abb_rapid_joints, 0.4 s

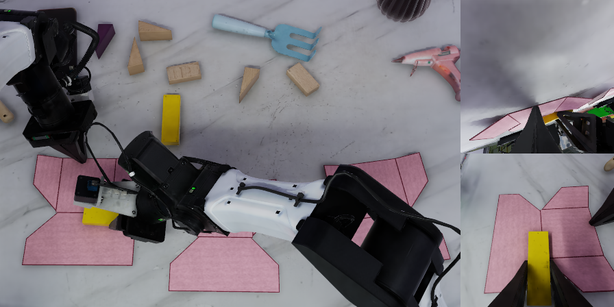R joints 56 124 76 -3 -20 -23, 235 161 16, 2 67 -74, 100 -5 -1, 30. L joints -4 132 98 -78 17 2, 339 229 15, -38 -26 -89, 0 -96 28, 0. Camera -3 -1 850, 38 -2 -92, -1 -100 2
T_ROB_R: MoveAbsJ [56.4,124.2,75.8,-3.4,-19.8,-23.5], vmax, fine, tool0;
T_ROB_R: g_MoveTo 29.6;
T_ROB_L: MoveAbsJ [-3.8,131.6,97.8,-78.2,16.5,1.6], vmax, fine, tool0;
T_ROB_L: g_MoveTo 0.0;

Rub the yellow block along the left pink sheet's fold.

T_ROB_R: MoveAbsJ [55.4,117.1,77.9,-15.8,-18.1,-23.7], vmax, fine, tool0;
T_ROB_R: g_MoveTo 0.0;
T_ROB_L: MoveAbsJ [-4.1,132.8,96.8,-76.5,15.6,2.0], vmax, fine, tool0;
